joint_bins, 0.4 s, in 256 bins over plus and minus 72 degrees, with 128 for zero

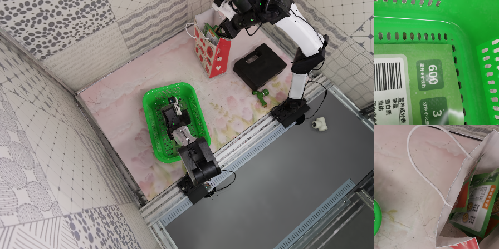R joints 31 111 142 -81 7 11, 399 -88 361, 60 22 -77, 31 -95 -3, 30. L joints -10 84 30 0 24 3, 302 182 34, 44 -51 -74, -43 -84 32, 45. Camera -15 389 1033, 24 -19 -95, -59 -81 1

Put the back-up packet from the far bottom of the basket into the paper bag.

128 128 128 128 128 128 87 127 122 122 128 128 128 91
